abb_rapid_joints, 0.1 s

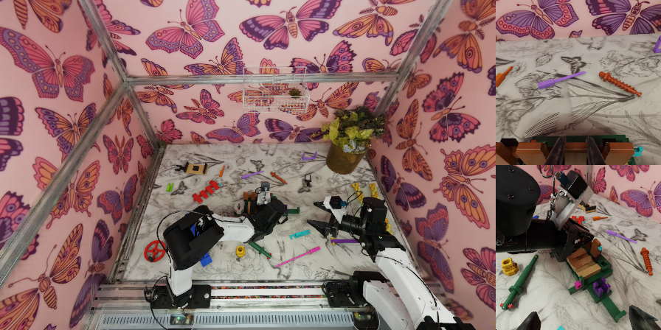R joints -2 46 22 -9 -58 -30, 227 -166 180, 48 83 -28, 87 -50 1, 70. L joints -57 107 53 18 -50 -26, 348 10 106, 93 -1 -37, -3 -100 -5, 20. Camera -120 61 885, 63 1 -78, -1 -100 -2
T_ROB_R: MoveAbsJ [-1.7,46.2,22.2,-9.0,-57.6,-29.6], vmax, fine, tool0;
T_ROB_R: g_MoveTo 69.6;
T_ROB_L: MoveAbsJ [-56.6,107.5,53.0,18.2,-50.3,-25.6], vmax, fine, tool0;
T_ROB_L: g_MoveTo 20.1;

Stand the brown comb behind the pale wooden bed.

T_ROB_R: g_MoveTo 69.3;
T_ROB_L: MoveAbsJ [-57.4,109.7,53.5,30.1,-52.8,-21.0], vmax, fine, tool0;
T_ROB_L: g_MoveTo 0.0;
